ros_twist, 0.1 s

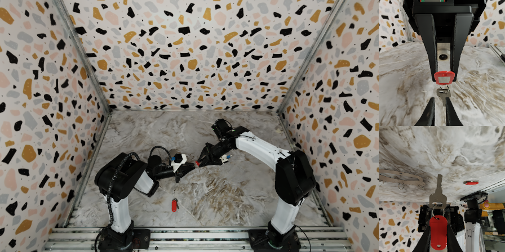R 281 -8 134, -18 68 -72, -97 -24 1, 21. L 276 30 110, 25 -97 -8, -97 -25 2, 14. Camera -121 57 875, 64 -1 -76, 0 -100 2

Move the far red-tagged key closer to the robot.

right_twist: {linear: {x: 0.006, y: -0.002, z: 0.000}, angular: {x: 0.00, y: 0.00, z: 0.00}}
right_gripper: {position: 0.014}
left_twist: {linear: {x: 0.001, y: 0.000, z: 0.007}, angular: {x: 0.01, y: -0.03, z: 0.06}}
left_gripper: {position: 0.013}
